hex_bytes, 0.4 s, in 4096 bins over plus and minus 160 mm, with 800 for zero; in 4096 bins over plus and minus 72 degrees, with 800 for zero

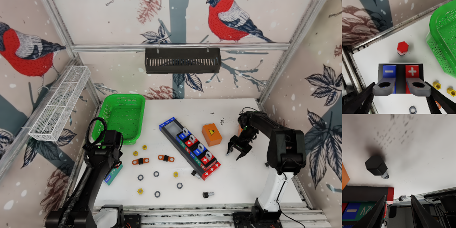R 326 829 409, -31 90 -31, 71 0 -70, 46. L -310 759 331, -46 86 22, 46 2 89, 90. Camera 887, 0 77 64, 100 0 0

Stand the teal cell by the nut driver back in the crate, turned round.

8008008008008008007EB7F17FE87F800800800001
